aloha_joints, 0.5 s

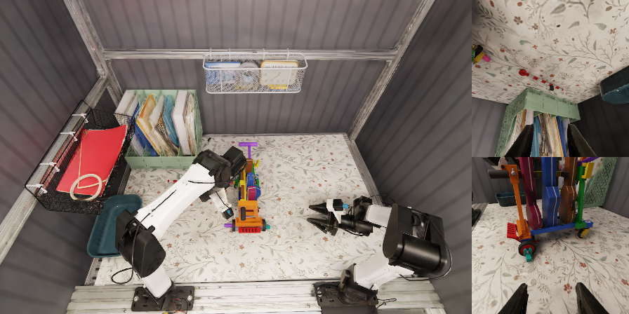R joints -23 92 34 -37 -81 -95, 245 -224 108, 34 93 -15, 94 -35 0, 46. L joints -39 98 96 -83 -28 107, 297 160 211, 34 30 -89, -59 81 5, 32. Camera -107 67 894, 63 -1 -78, -2 -100 0
[-0.681, 1.702, 1.671, -1.449, -0.486, 1.864, 0.37, -0.401, 1.601, 0.588, -0.646, -1.418, -1.654, 0.52]

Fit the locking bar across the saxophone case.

[-0.533, 1.793, 1.726, -1.421, -0.333, 1.904, 0.36, -0.401, 1.601, 0.588, -0.646, -1.418, -1.655, 0.52]
